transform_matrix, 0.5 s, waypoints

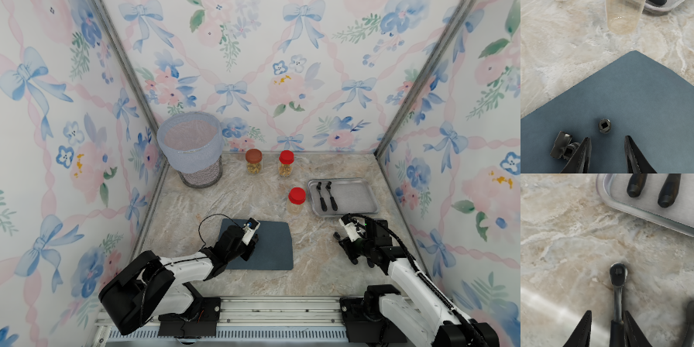R 221 -257 61, 51 24 -83, 42 -91 -1, 30. L 237 100 52, 59 -51 -62, -65 -76 0, 31. Camera -117 74 901, 63 0 -78, 0 -100 1
right matrix: 0.754 0.419 0.506 0.221 0.344 -0.908 0.240 -0.257 0.560 -0.007 -0.829 0.061; gripper: 0.030
left matrix: 0.472 -0.654 0.591 0.237 -0.409 -0.756 -0.511 0.100 0.781 -0.001 -0.625 0.052; gripper: 0.031

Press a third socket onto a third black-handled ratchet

right matrix: 0.761 0.394 0.515 0.237 0.324 -0.919 0.225 -0.263 0.562 -0.004 -0.827 0.028; gripper: 0.031
left matrix: 0.481 -0.646 0.592 0.251 -0.406 -0.763 -0.503 0.091 0.777 0.002 -0.629 0.024; gripper: 0.028
